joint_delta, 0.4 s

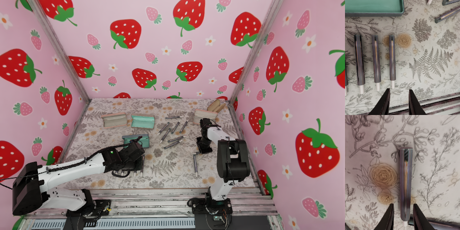R joints 3 97 59 -48 0 80, 295 -291 29, 6 1 -100, -98 -20 -6, 28. L joints -57 76 52 -42 -9 -55, 181 70 103, 33 -24 -91, -5 -97 24, 27. Camera -148 -78 893, 65 -3 -76, -2 -100 3

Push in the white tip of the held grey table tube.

R500542517493503500499 L500500500500500500501
